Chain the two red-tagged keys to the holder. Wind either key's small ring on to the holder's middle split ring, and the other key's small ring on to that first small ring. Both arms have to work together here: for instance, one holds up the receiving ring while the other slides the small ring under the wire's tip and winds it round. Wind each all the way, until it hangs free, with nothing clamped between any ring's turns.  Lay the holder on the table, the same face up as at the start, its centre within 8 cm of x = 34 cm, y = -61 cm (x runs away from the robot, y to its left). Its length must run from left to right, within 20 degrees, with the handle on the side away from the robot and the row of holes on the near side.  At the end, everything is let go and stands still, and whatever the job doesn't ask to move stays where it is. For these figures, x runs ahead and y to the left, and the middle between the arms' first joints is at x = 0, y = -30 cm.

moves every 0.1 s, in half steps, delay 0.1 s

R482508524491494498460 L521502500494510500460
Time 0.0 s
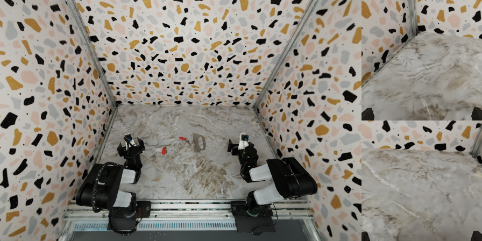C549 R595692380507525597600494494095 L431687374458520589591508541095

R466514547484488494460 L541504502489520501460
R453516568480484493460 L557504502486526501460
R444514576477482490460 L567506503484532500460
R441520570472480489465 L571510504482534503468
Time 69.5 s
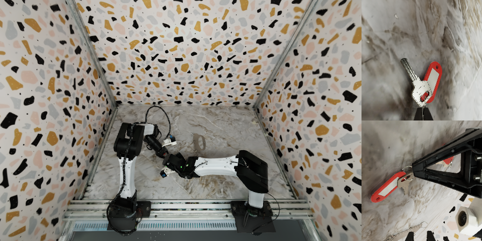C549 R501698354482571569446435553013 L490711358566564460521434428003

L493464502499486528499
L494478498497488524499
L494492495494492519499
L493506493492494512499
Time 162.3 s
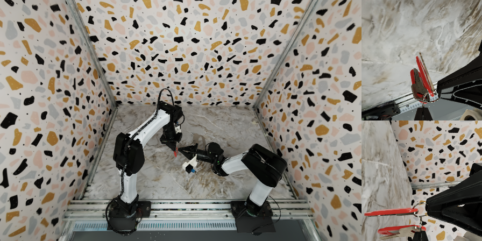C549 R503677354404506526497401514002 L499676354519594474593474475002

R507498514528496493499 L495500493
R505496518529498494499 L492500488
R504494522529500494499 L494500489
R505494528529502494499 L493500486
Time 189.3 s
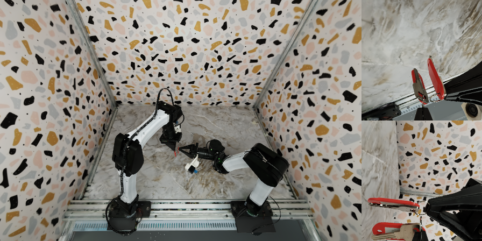C549 R504676356403506521492401491002 L498675353519595474593474475002

R496498502
hold
hold
hold
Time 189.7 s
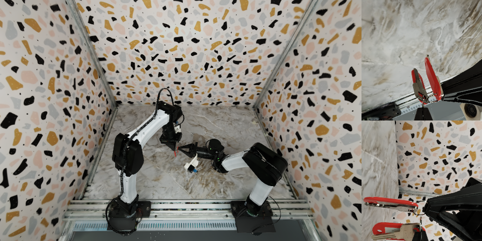C549 R504676356402506521492401491002 L498675353519595473593474475002

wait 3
R499496501
R497498500
R496498502
R496498502
R497496503
R497496503
R497496503
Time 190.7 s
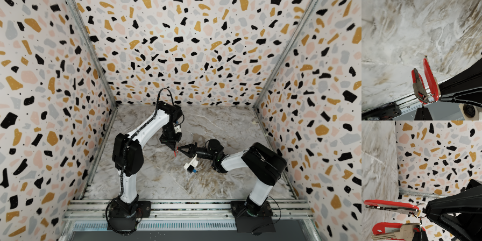C549 R503676356402506521492401491002 L497675353519595474593474474002

R499496501
hold
hold
hold
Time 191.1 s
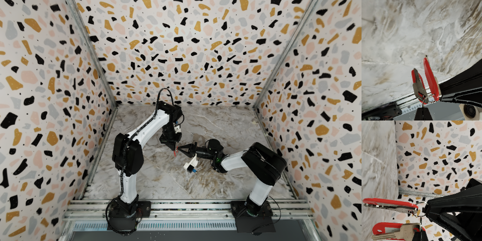C549 R503676356403506522492401491002 L497675353518595474593475474002

R497498500
hold
R496500499
R496502499
R497502497
R497502497 L504502501
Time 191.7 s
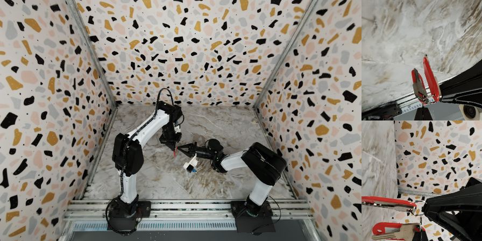C549 R503675357403505522492401490002 L497675353518595473593475475002

R497502497 L504502501
R497502497 L503502503
R497502497 L503502503
R497502497 L504502501
R498502496 L504502501
R498502496
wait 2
R504502498
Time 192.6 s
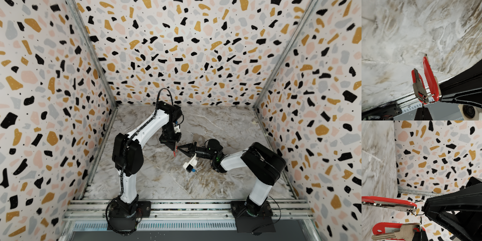C549 R503676357403506522492401491002 L497675353518595473593475475002

R508500497
R515498495
R521498492
R525498490
R525496490
R522490493
R518490497 L494500495
R514494499 L491500492498500506500
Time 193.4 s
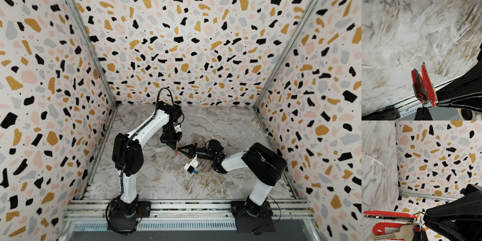C549 R503676355402506520492401491002 L498675355521594475593473475002

R511496502 L490500494498500506500
R510496504 L490500494498500506500
R507496507 L491500495498500506500
R506496508 L493500496
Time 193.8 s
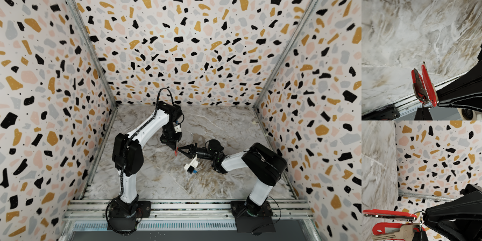C549 R503676355402506520492401491002 L498675354521594474593473475002

R503498508 L493500499
R505498510 L496500502
R505496510
R506498511
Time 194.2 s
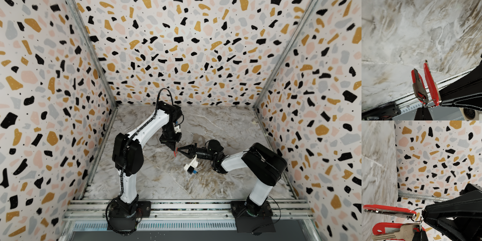C549 R503676354402506519492401491002 L497675353519594473593474475002

R506498511500506500499
R506498511500506500499
R506498511
R506498508
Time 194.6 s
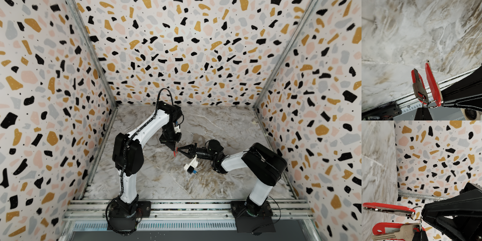C549 R503676355402506520492401491002 L497676353518595473593475475002

R505498507
R503498503
hold
hold
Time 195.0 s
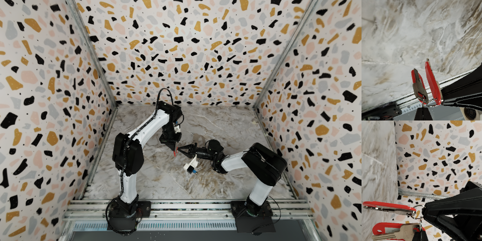C549 R503676355402506521492401491002 L497676354518595473593475475002

hold
hold
hold
R503498500
hold
R501500501
hold
hold
R501500501
R501500501
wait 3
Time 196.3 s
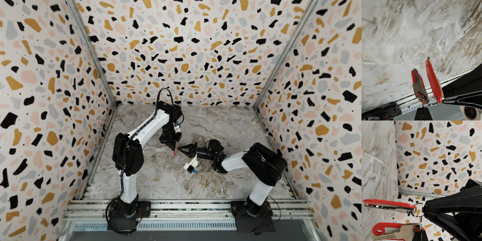C549 R503676356403506522492401491002 L497675354519595473593475475002

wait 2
R497500500
hold
R496500502
R496500502
R495500503
R493502502
R493504502
R494506500
R494506500
R494504500
R494504500
R494506500
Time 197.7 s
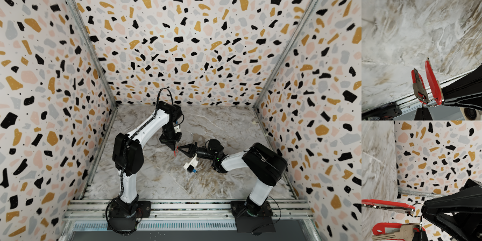C549 R503675356403506522492401491002 L497675354519595473593475475002

R496504502
R497504500
R499504501
hold
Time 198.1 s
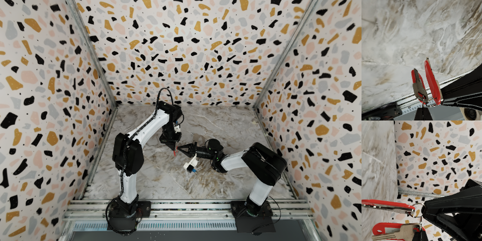C549 R503675356403506522492401491002 L497675354518595474594475475002

hold
hold
hold
hold
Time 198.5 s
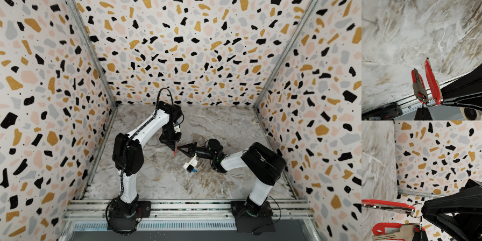C549 R503675356402505521493401490002 L497675354518595474594475475002

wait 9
R500504500
R500504500
R500506500
R503506500
R503506500
R503508500
R501508499
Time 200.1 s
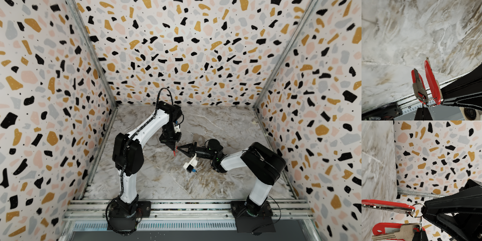C549 R502675357402505521493401490002 L497676354518595474594475475002

R501508499
R501508499
R501508499
R501508499
R503508500
R504508498
R503508497
R501508496
R501508499
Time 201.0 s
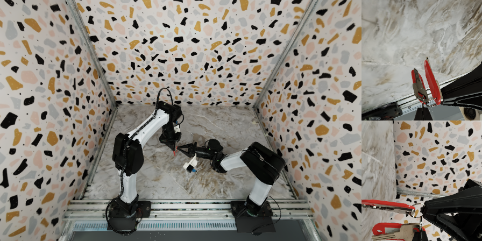C549 R503676357402505521493401490002 L497675354518595474594475475002

R501506499
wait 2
R500500500
R501502499
R501504499
R503506497
R503508497
R503510497
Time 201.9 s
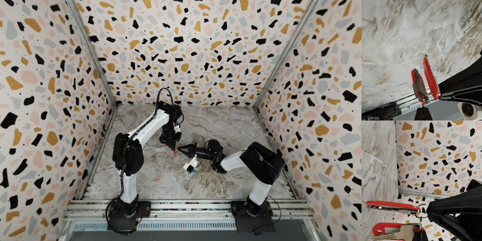C549 R503677356402505522493401490002 L497675354519595473593474475002

R503512497
R503512497
R504514496
R504516496
